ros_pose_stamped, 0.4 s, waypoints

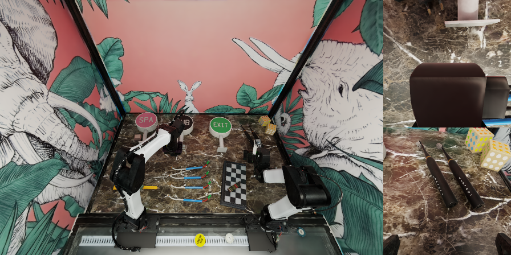R 376 -336 70, 85 -22 -47, -16 -97 18, 97. L 337 153 108, 14 0 -99, -6 -100 -1, 43. Camera -118 60 892, 64 -1 -77, 0 -100 1
right_pose: {position: {x: 0.3758, y: -0.3357, z: 0.0700}, orientation: {x: 0.858, y: -0.023, z: 0.499, w: 0.117}}
right_gripper: {position: 0.0974}
left_pose: {position: {x: 0.3373, y: 0.1530, z: 0.1076}, orientation: {x: -0.997, y: 0.032, z: -0.071, w: 0.001}}
left_gripper: {position: 0.0427}

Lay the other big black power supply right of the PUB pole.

right_pose: {position: {x: 0.3759, y: -0.3357, z: 0.0702}, orientation: {x: 0.858, y: -0.024, z: 0.499, w: 0.117}}
left_pose: {position: {x: 0.4578, y: 0.0738, z: 0.1152}, orientation: {x: -0.988, y: 0.018, z: -0.150, w: -0.001}}
left_gripper: {position: 0.0000}
